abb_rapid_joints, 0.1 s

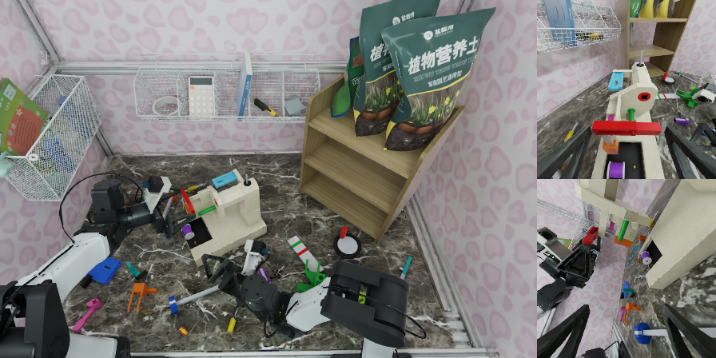R joints 68 101 32 60 22 74, 222 85 129, 68 72 -15, 14 -33 -94, 94. L joints 2 81 47 4 58 27, 359 173 208, 48 -84 -26, -87 -50 0, 93. Camera -122 -55 879, 64 0 -77, -1 -100 -1
T_ROB_R: MoveAbsJ [68.2,101.0,32.3,60.2,21.6,74.0], vmax, fine, tool0;
T_ROB_R: g_MoveTo 94.2;
T_ROB_L: MoveAbsJ [2.1,80.8,46.9,4.0,58.1,26.5], vmax, fine, tool0;
T_ROB_L: g_MoveTo 93.0;

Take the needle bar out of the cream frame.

T_ROB_L: MoveAbsJ [2.1,80.7,46.6,4.7,58.2,26.4], vmax, fine, tool0;
T_ROB_L: g_MoveTo 53.4;
